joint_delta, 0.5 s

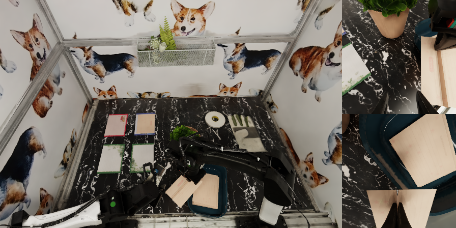R joints 58 104 84 -70 0 105, 170 -17 115, -2 0 -100, -71 -70 1, 2. L joints -72 39 27 -33 -25 -23, 141 112 137, 60 -46 -65, -61 -79 0, 41. Camera -121 66 894, 64 -1 -77, -2 -100 -1

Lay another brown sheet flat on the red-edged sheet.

R500502502500509500498 L493494503489486493501
